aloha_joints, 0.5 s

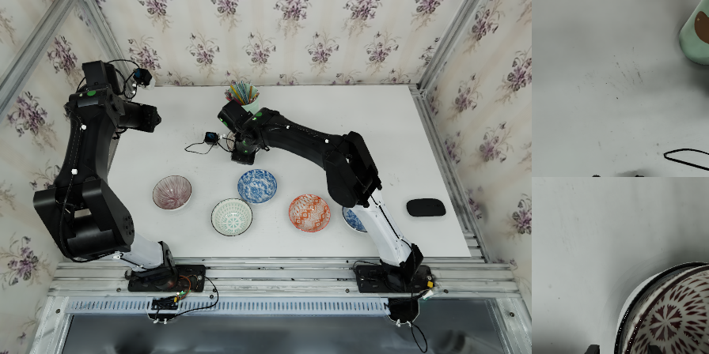R joints 49 136 120 -49 5 -34, 367 120 72, 34 27 -90, 94 -17 30, 28. L joints 14 84 79 -50 18 23, 375 344 223, 60 -17 -78, -26 -97 0, 18. Camera -179 29 818, 52 1 -85, 0 -100 -1
[0.239, 1.470, 1.373, -0.867, 0.320, 0.407, 0.20, 0.863, 2.376, 2.089, -0.857, 0.087, -0.588, 0.31]

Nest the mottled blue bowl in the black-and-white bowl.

[0.239, 1.470, 1.373, -0.867, 0.320, 0.407, 0.20, 0.870, 2.272, 2.107, -0.981, 0.087, -0.596, 0.31]
